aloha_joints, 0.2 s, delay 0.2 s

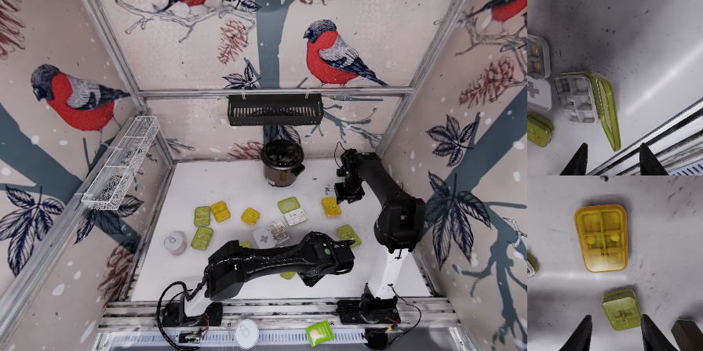R joints 4 115 104 -81 1 0, 379 -283 124, -2 -1 -100, 5 -100 0, 42. L joints -78 121 106 -80 -13 -24, 117 -72 105, 22 12 -97, -78 -57 -24, 42. Camera -118 50 887, 65 0 -76, -1 -100 -1
[-1.363, 2.108, 1.854, -1.396, -0.219, -0.424, 0.46, 0.062, 2.005, 1.819, -1.411, 0.014, 0.000, 0.46]

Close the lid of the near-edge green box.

[-1.363, 2.115, 1.857, -1.393, -0.243, -0.427, 0.47, 0.062, 2.005, 1.819, -1.411, 0.014, 0.000, 0.46]
